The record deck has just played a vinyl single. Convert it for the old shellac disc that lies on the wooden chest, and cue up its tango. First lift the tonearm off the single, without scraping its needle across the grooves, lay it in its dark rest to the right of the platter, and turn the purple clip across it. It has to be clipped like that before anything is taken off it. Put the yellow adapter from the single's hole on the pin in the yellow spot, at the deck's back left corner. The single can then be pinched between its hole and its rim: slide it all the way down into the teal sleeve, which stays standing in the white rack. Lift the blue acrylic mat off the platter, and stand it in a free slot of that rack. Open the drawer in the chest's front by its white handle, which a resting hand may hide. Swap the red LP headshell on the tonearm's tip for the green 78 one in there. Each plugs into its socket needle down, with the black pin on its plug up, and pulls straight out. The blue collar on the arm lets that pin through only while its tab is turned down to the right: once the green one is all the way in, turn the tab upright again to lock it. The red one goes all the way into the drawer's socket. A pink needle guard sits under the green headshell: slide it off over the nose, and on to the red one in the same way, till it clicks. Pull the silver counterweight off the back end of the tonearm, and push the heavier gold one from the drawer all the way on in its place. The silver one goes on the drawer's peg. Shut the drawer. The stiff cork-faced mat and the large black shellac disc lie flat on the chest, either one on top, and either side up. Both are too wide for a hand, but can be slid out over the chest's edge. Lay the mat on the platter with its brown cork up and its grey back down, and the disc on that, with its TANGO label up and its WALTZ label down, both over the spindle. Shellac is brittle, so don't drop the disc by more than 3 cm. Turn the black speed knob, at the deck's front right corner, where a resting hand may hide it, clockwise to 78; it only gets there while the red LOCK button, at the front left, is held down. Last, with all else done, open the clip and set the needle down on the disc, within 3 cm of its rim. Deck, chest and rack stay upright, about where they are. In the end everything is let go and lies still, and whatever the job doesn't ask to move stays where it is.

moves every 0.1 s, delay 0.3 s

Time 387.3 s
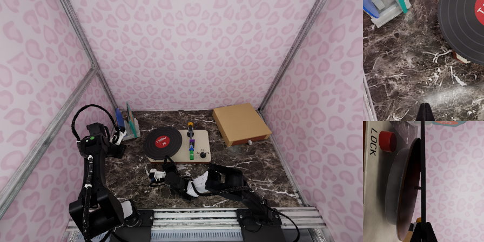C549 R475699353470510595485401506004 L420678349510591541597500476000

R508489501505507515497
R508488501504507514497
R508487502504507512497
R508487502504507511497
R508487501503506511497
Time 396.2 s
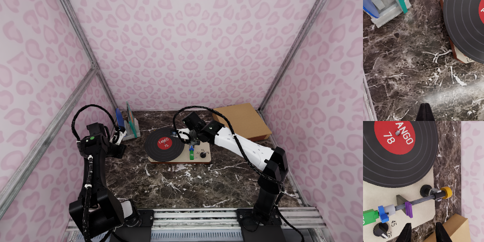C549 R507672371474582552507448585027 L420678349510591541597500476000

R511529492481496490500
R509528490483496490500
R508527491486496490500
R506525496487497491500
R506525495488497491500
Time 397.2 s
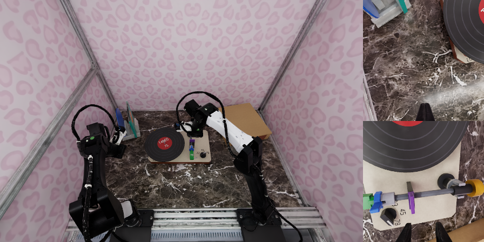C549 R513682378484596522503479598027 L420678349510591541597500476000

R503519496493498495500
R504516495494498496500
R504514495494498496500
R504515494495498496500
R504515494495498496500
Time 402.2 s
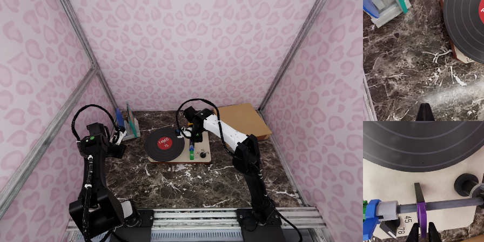C549 R514695377489598514501486599009 L420678349510591541597500476000

R501500500500500500495
R501500500500500499506
hold
hold
hold
R501500500498515502500
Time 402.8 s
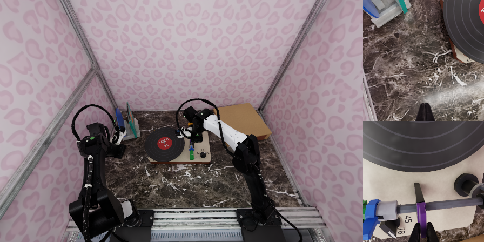C549 R514695377489598514501486599007 L420678349510591541597500476000

R501500500496531504500
R501500500494544506500
R501500500494551508500
R500500500493554508500
R500500499493555509500
R500500499493556509500
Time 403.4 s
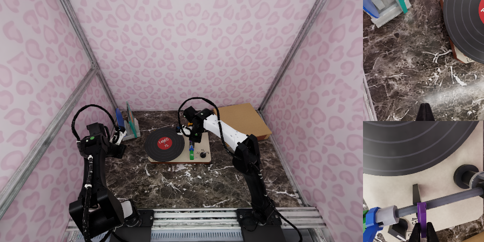C549 R514695377489598515528489595007 L420678349510591541597500476000

R500500498492556509500
R500501498492557509500
R500500498492557509500
R499500498492557509500
R499500498492557509500
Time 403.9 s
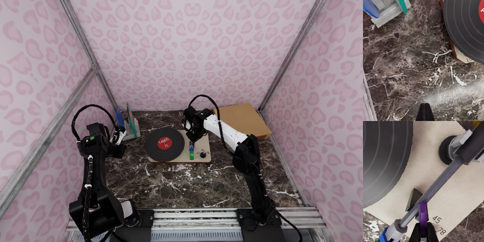C549 R515694377490598515582499558006 L420678349510591541597500476000

R499500498494541507500
R498500498496526505500
R498500498497513503518
R498500498498508502518
R498500499498505502511
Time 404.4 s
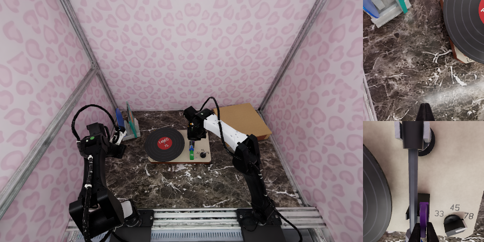C549 R515694377491598515600509501007 L420678349510591541597500476000

R498500500499502502500
R498501501
R498502501
R499502501
R499502501
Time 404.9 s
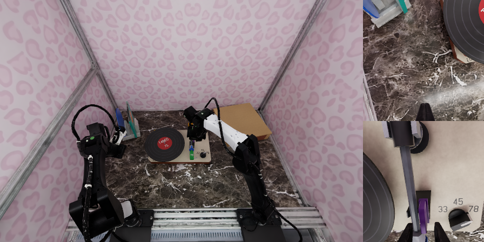C549 R515694376490599513599511491024 L420678349510591541597500476000

R499502501
R499501502
R499501502
R499501501
R499501501
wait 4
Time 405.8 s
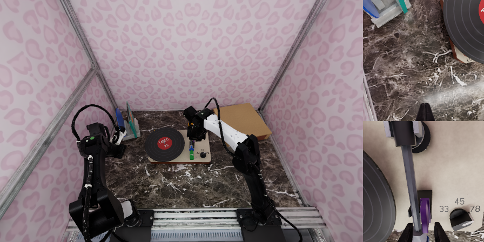C549 R514694376489599513599512491024 L420678349510591541597500476000

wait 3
R500495500 L507501500499499501506
R500488500 L514502500499499502506
R500481500504501502500 L527503500499497502508
R502479498506501504500 L535503500499495502507
R504479496507501504500 L535503500499492501505
R510469497510500506500 L534503502500490501506
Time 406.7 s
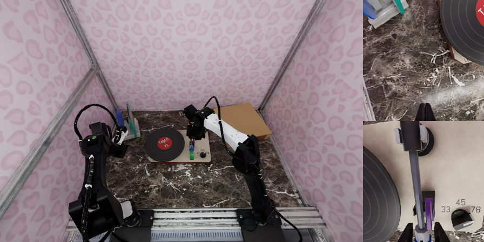C549 R513691378487598515599514492024 L423678349510591539597500475002

R513464498512499507500 L533504503500488501506
R518465497513498506500 L536503503500489501500
R514473500511499504500 L524502503501489501500
R521482498508498500500 L523502504501488501506
R529489495506496497500 L526503505501488501506
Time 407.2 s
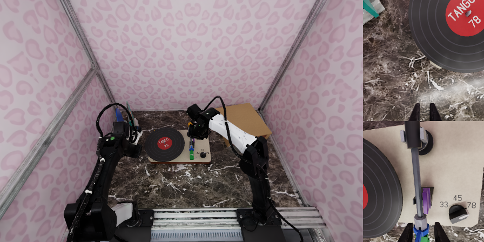C549 R516685375483596521598519494024 L441679349510592537597500475011

R540493490505495494500 L535504505500490501500
R534490493505496495500 L526503506500491501500
R532487493506495496500 L525500509501489501506
R533489492506494495500 L528496511503489500506
R540493487505494494500 L537495511504490500500
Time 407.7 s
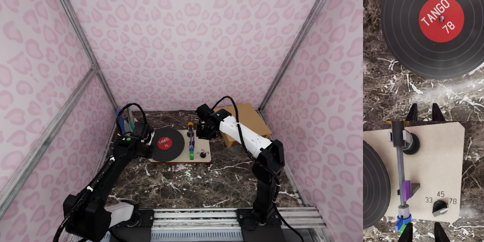C549 R526682373483595526598518498024 L456681348508593535598500478017

R533492491505495495500 L529496509503491500500
R533491492505495495500 L528496510503490500506
R534492491505494494500 L531496510503490500506
R540495487504493493500 L538496509503491500500
R533494490504495494500 L530497507502492501500
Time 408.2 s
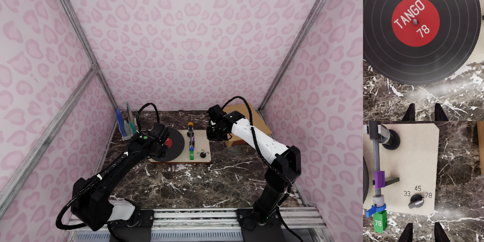C549 R539679370486595528599513505024 L470683349506594533599499483023

R531493490504495494500 L528497507502491501506
R531495489504494494500 L530498507502491501506
R536498486503494493500 L536499506501491502500
R529497489503495494500 L527500503501493502500
R522496492503496495500 L526500503500492502506
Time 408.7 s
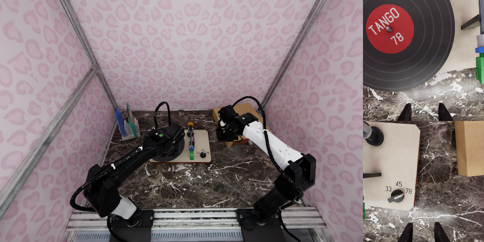C549 R551677367490595531599507511024 L485683351505594534599498489031

R516498493502496496500 L527500503500492503506
R515501492501497496500 L533500505500492503500
R513500492501498497500 L527502502500494503500
R510500494 L517508503500494503500
R506500495 L510511505501494503500
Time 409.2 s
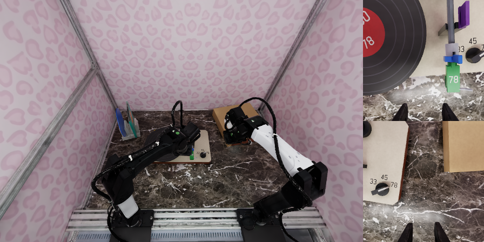C549 R560676364493594533599502517024 L501683352505594533600497493038

R505500495 L510512507501494504500
R504501495 L511511507502496503500
R504501495 L511507507502496502500
R504500497 L505503506503497502500
R502499499 L502502507503497502500
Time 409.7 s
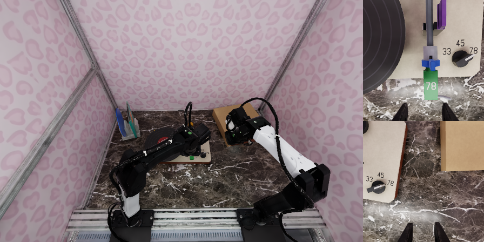C549 R562676363494594533598500519024 L509688353503595531600498497038

L500504506503498502500
L499507507503498502500
L499510507503498503500
L497513507502498503500
L495514505501498504500
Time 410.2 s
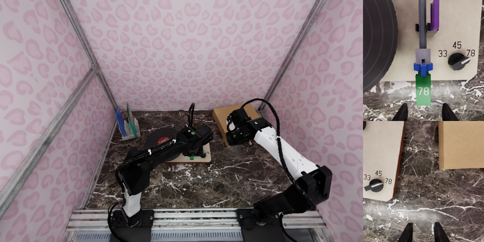C549 R563676362495594534598499518024 L512689354503595531600497499038

L494512504501498505500
L495509503501499504500
L494508502501499504500
L494507502501499504500
L494507502501499505500
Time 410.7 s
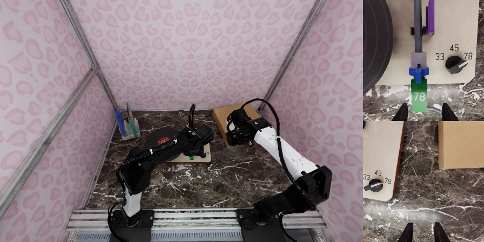C549 R563676362495594534598499518024 L513691355504595532600496499038

L494506502501499504500
L495505501501499503500
L497503500
hold
hold
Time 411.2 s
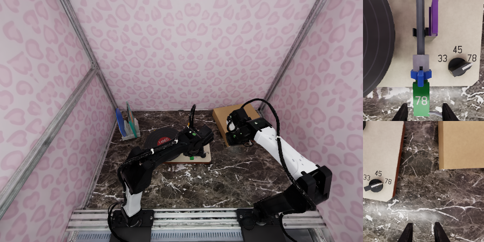C549 R563676362495594534598499518024 L512692355501595532600499499038

hold
hold
L501504503
L501509505
L501510505
L500512505
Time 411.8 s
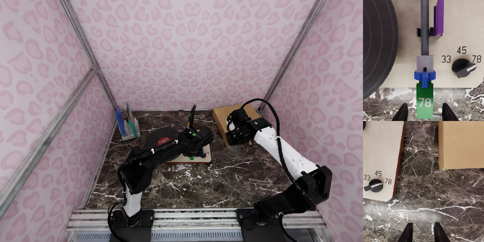C549 R563676362495594534598499518024 L511693356500594533600500500038

L500511505
L500511505
L500510504
L500509504
L500509504
